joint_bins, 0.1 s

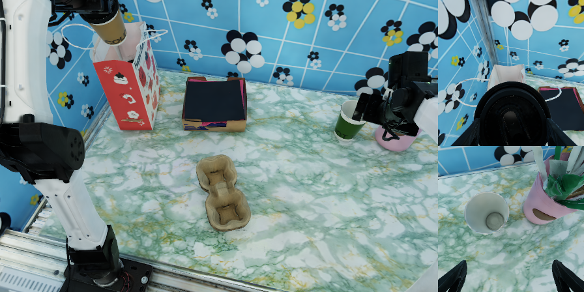R joints 8 103 90 -41 12 15, 471 -276 184, 59 -14 -80, -20 -98 2, 94. L joints 16 104 140 -70 3 1, 438 416 428, 80 18 -57, 22 -98 0, 68. Camera -107 7 728, 59 14 -80, 23 -97 -1

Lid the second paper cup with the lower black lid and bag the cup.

128 128 128 128 128 128 255 128 134 126 121 127 129 177
